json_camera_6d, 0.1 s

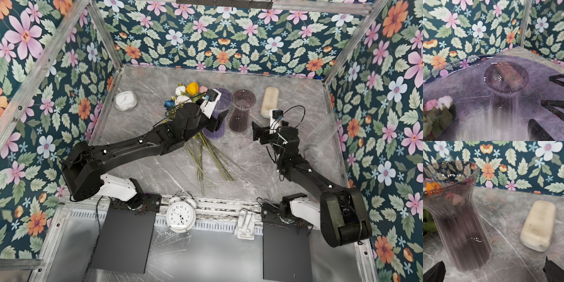R 219 -76 927, -26 -68 68, 96 -19 18, 94. L 26 -124 826, 62 -53 58, 76 60 -27, 67. Camera 946, 1 -46 -89
{"right": {"position": [0.219, -0.076, 0.927], "rotation": [-0.002, -0.706, -0.708, 0.965, -0.187, 0.184], "gripper": 0.094}, "left": {"position": [0.026, -0.124, 0.826], "rotation": [0.202, -0.602, -0.773, 0.757, 0.597, -0.267], "gripper": 0.067}}

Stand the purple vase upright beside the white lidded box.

{"right": {"position": [0.196, -0.075, 0.918], "rotation": [-0.034, -0.646, -0.762, 0.949, -0.259, 0.178], "gripper": 0.094}, "left": {"position": [0.002, -0.147, 0.806], "rotation": [0.123, -0.579, -0.806, 0.795, 0.543, -0.269], "gripper": 0.026}}
